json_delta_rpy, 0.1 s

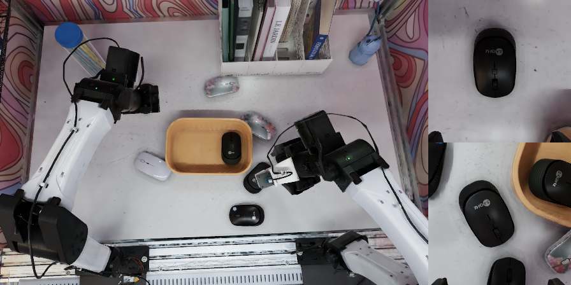R 219 -155 125, 6 34 -94, 95 28 16, 72. L 418 211 121, 33 2 -94, 2 -100 -1, 83. Camera 131 17 834, 22 -1 -97, -4 -100 0

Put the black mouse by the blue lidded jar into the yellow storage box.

{"right": {"position": {"x": -0.3, "y": -1.9, "z": -0.6}, "rotation": {"roll": 0.4, "pitch": 0.1, "yaw": 3.6}, "grip": 0.77}, "left": {"position": {"x": 1.7, "y": 1.1, "z": -0.6}, "grip": 0.92}}
